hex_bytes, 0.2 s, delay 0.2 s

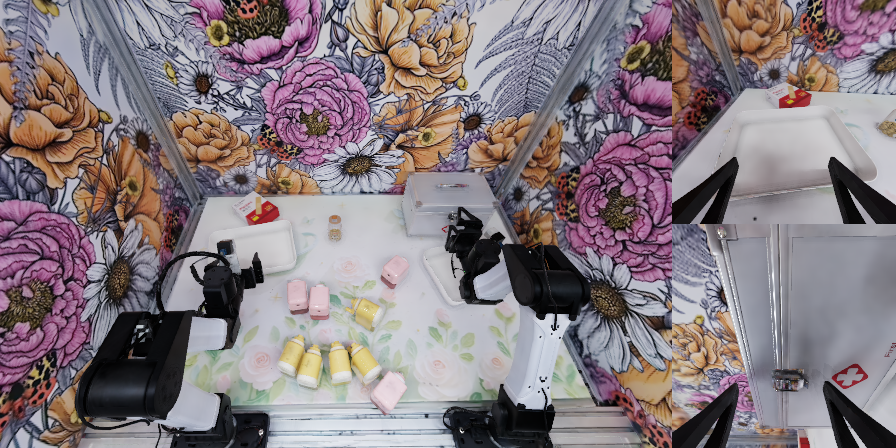R 375 676 587, -1 -3 100, -1 100 3, 85. L -269 682 449, -12 28 95, 99 1 12, 93. Camera 798, 0 76 65, 100 0 0

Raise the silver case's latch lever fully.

7FB78980C807808800157800800800800800800000
